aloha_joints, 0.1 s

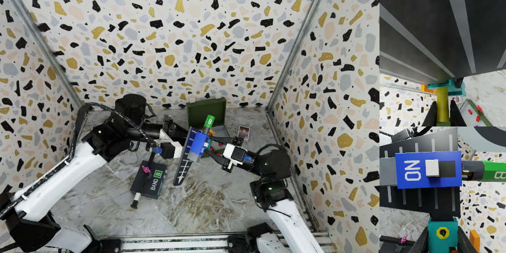R joints 15 46 40 27 -54 -14, 202 -113 420, 34 91 21, 76 -40 51, 34. L joints -44 87 94 -28 46 74, 217 -68 426, -2 -97 -24, -51 21 -83, 14. Camera -119 -55 884, 64 -2 -77, -3 -100 0
[-0.759, 1.518, 1.648, -0.489, 0.801, 1.283, 0.15, 0.256, 0.803, 0.697, 0.466, -0.937, -0.239, 0.36]

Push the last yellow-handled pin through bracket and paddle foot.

[-0.759, 1.520, 1.647, -0.489, 0.809, 1.288, 0.27, 0.262, 0.804, 0.694, 0.466, -0.931, -0.243, 0.00]
